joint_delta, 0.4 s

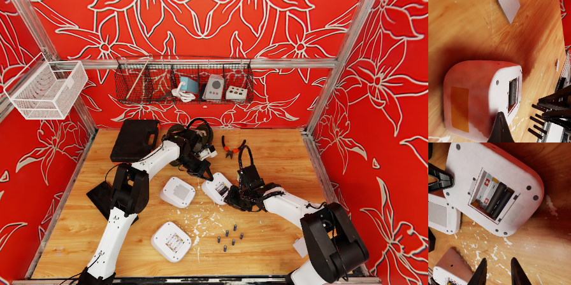R joints 26 90 48 -18 -19 43, 302 -105 67, 29 49 -82, -14 -83 -54, 25. L joints -27 144 126 -63 44 5, 407 -34 66, -21 -67 -71, -50 -55 67, 0. Camera -110 -45 873, 67 0 -75, 0 -100 0

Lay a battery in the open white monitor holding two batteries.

R463380348644421303501 L500515494501471499500
